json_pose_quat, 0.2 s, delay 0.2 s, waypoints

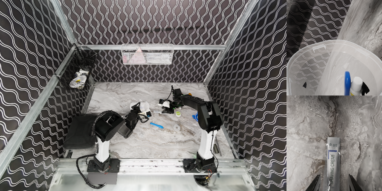R 402 -109 38, 11 61 -78, 99 -13 3, 39. L 389 74 97, 92 -35 -16, -29 -37 -88, 76. Camera -126 58 886, 63 0 -78, 0 -100 0
{"right": {"position": [0.402, -0.109, 0.038], "rotation": [0.205, -0.706, -0.626, -0.258], "gripper": 0.039}, "left": {"position": [0.389, 0.074, 0.097], "rotation": [0.234, -0.565, 0.509, -0.606], "gripper": 0.076}}

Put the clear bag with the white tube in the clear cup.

{"right": {"position": [0.400, -0.112, 0.011], "rotation": [0.205, -0.716, -0.623, -0.238], "gripper": 0.038}, "left": {"position": [0.388, 0.075, 0.097], "rotation": [0.232, -0.561, 0.513, -0.607], "gripper": 0.069}}
